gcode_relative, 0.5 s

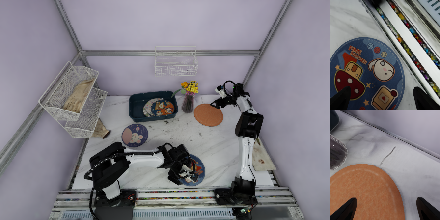R 610 -336 63, 48 53 -69, 62 -77 -16, 86. L 100 -53 52, -15 -49 -86, -81 55 -17, 86. Camera -131 58 877, 64 -1 -77, -2 -100 0

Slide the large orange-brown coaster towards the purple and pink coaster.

T1 G91 G1 X-0.5 Y1.1 Z-0.5 A-0.1 B-0.1 C0.2 S86.7
T2 G91 G1 X0.3 Y0.0 Z0.5 A0.0 B0.0 C0.0 S86.8
